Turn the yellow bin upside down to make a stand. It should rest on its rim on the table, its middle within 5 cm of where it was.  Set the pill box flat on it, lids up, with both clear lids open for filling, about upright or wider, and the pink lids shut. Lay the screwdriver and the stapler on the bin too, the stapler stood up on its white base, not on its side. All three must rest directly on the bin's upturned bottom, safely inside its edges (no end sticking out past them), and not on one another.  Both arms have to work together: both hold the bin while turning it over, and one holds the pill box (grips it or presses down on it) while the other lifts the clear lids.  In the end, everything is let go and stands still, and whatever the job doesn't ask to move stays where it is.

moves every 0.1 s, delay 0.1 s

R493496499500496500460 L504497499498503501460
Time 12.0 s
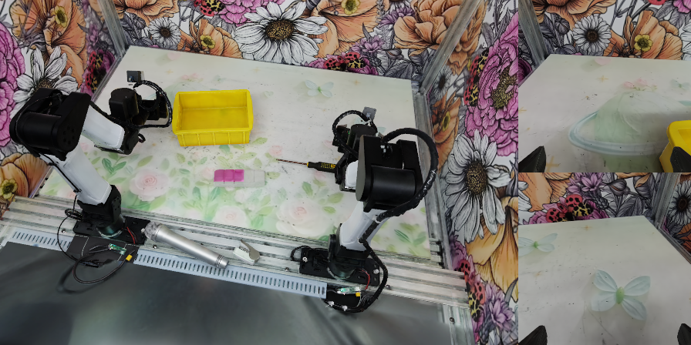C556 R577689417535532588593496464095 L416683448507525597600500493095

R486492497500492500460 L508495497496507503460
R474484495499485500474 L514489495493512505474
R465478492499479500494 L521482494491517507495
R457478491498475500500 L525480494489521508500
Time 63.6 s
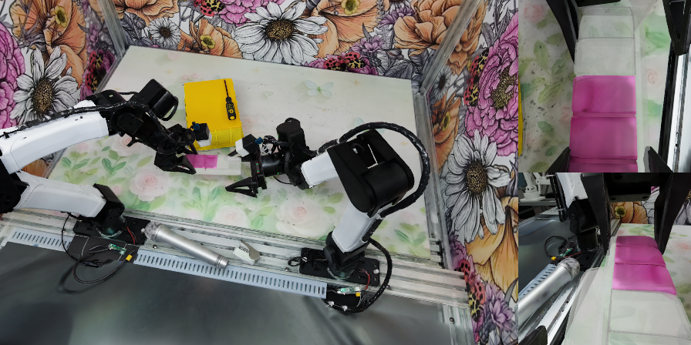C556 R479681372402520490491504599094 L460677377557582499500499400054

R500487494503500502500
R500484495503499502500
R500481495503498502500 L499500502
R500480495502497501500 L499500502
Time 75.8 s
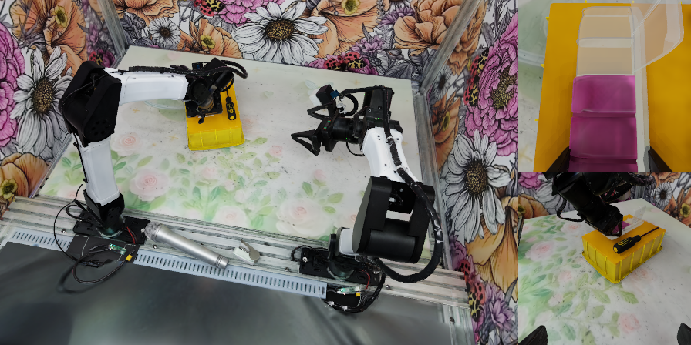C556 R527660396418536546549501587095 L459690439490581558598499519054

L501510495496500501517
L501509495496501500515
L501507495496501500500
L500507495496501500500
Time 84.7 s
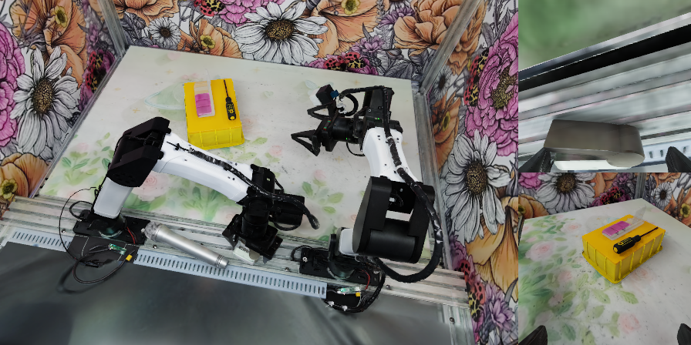C556 R527660396418536546549501587095 L496707328491597478588497453078

L491515496496499506460
L490515496496499506460
L490515496497499506460
L490515496498499506460
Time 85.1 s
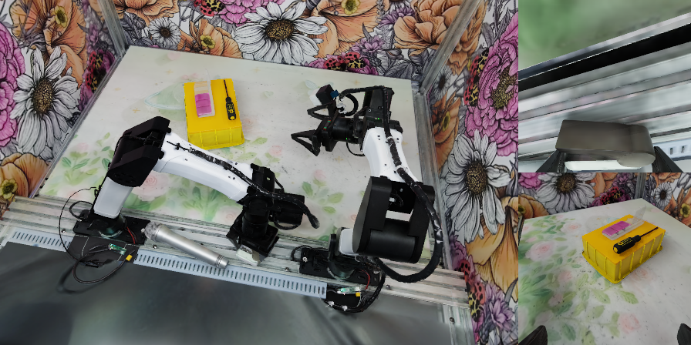C556 R527660396418536546549501587095 L496707328491597476588496454065

L490504497498499506490
L491492497498499506490
L490471497498499506490
L492451498499499505490
L491436508504498502490
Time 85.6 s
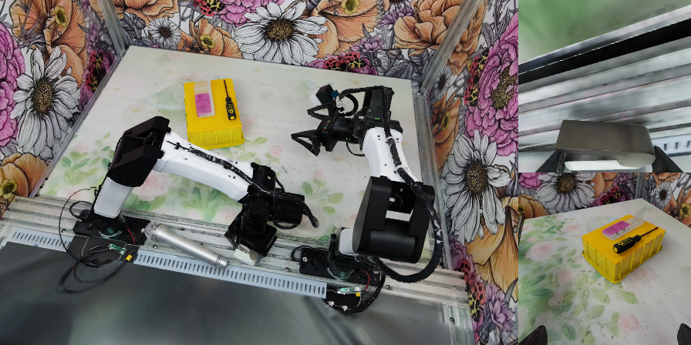C556 R527660396418536546549501587095 L495705328488596476589499454065

L485430518510496500490
L475439530516494500490
L472450540521491499490
L477467536518492500490
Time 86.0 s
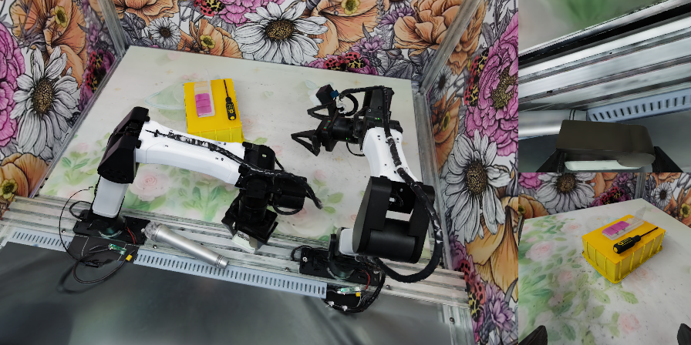C556 R527660396418536546549501587095 L493688331491598482589500455065

L478478539521491499490
L477484543523491499490
L481486535519492499490
L482482538521492497490
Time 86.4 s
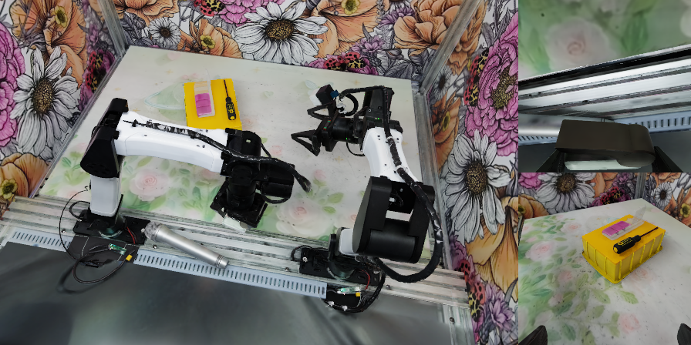C556 R527660396418536546549501587095 L488683341492600499592507462065

L482481542523491495490
L484484535519493496490
L484482539521492495490
L485481543523491494490
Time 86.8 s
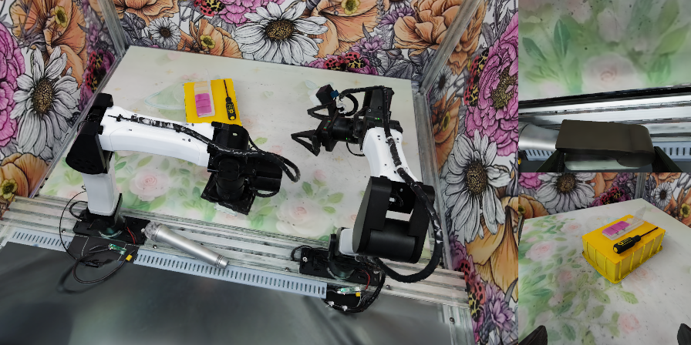C556 R527660396418536546549501587095 L483680350493599516594512469065

L486485535520493496490
L487482539522492494490
L486480543524492493490
L487483536520493494490
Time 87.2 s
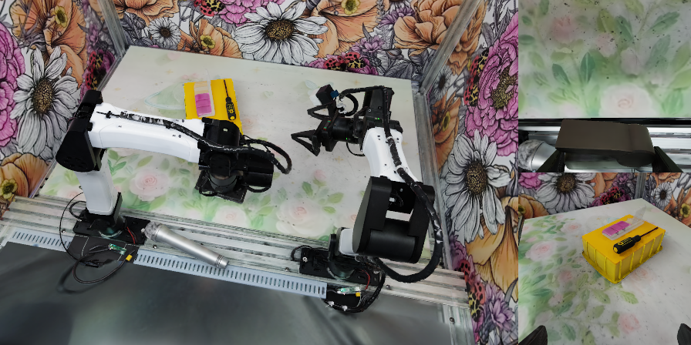C556 R527660396418536546549501587095 L479678359493595532596515476065

L487480540522492493490
L487479543525492493490
L489482536521493494490
L487479539523493493490
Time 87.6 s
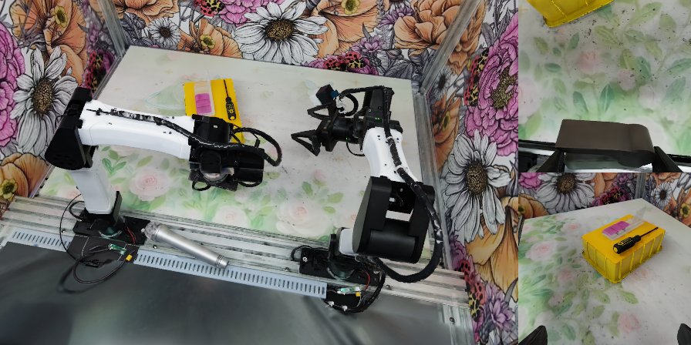C556 R527660396418536546549501587095 L475676367493589545597516484065

L487477542525493492490
L488480535521494493490
L488477539524493493490
L487476542526493492490
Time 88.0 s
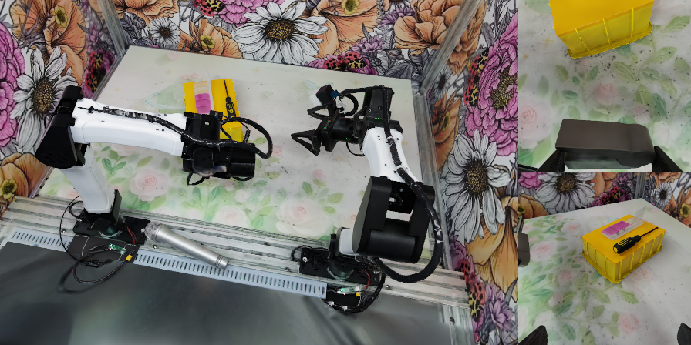C556 R527660396418536546549501587095 L470673378492579561599516493065

L489479535522494493490
L487476538524494493490
L488473540527494492490
L489477534523494493490
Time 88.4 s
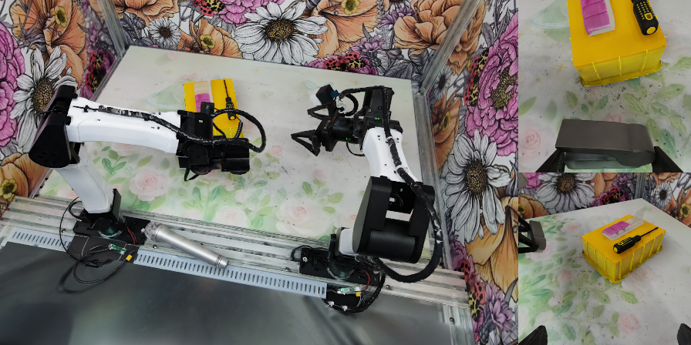C556 R527660396418536546549501587095 L466671387490568573599513501065

L488475537524494493490
L489473540526494493490
L489476534523495494490
L492479537523496495490
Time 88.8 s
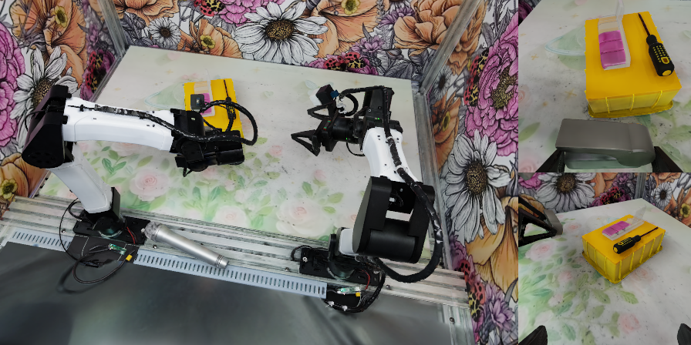C556 R527660396418536546549501587095 L461669397487555583599509510065

L496483541523496495490
L497485537520496495490
L501489539518497495490
L508491537516499494490
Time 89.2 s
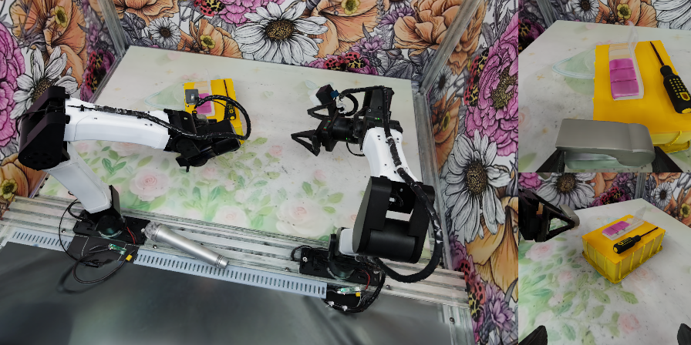C556 R527660396418536546549501587095 L458670407483543589599508515065

L508491529513499494490
L508490527512498494490
L510492524510498495490
L507499523508498497490
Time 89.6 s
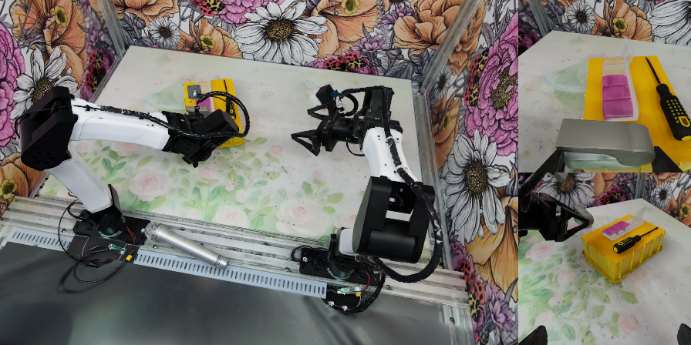C556 R527660396418536546549501587095 L459672416485537592599503514065

L504499520507498498490
L504497516507498497490
L505496514506499496490
L504496513506499496490
